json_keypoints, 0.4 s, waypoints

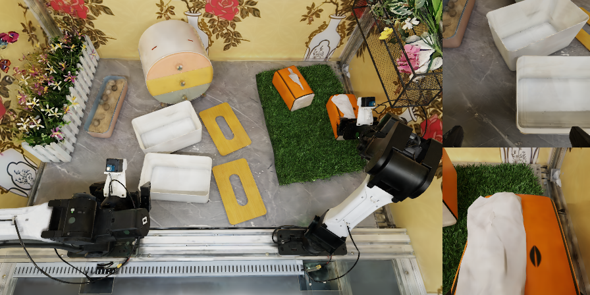R 412 -494 70, 87 5 -48, 6 -100 0, 78. L 135 211 165, 77 -7 -63, -8 -100 1, 94. Camera -103 -20 846, 46 -2 -89, -1 -100 2
{"right": {"points": [307.1, -500.1, 127.4, 408.9, -444.5, 69.4, 415.2, -542.6, 69.6]}, "left": {"points": [42.0, 218.9, 241.2, 130.0, 153.8, 165.9, 139.3, 267.6, 164.9]}}

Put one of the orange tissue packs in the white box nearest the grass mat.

{"right": {"points": [230.2, -433.9, 158.2, 322.8, -371.4, 99.5, 341.4, -447.0, 100.0]}, "left": {"points": [42.1, 218.9, 241.2, 130.1, 153.8, 166.0, 139.4, 267.7, 165.0]}}
